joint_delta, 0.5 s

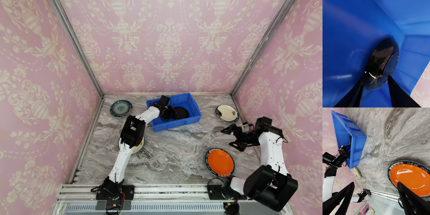R joints -30 72 60 -69 -39 14, 244 -320 171, 40 50 -77, -51 -58 -64, 94. L joints -28 141 114 -26 21 -66, 505 -41 33, 32 -58 -75, 39 -64 66, 50. Camera -115 51 893, 63 0 -78, 0 -100 0

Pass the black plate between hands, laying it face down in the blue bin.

R500500500500500500501 L508420598320505516512
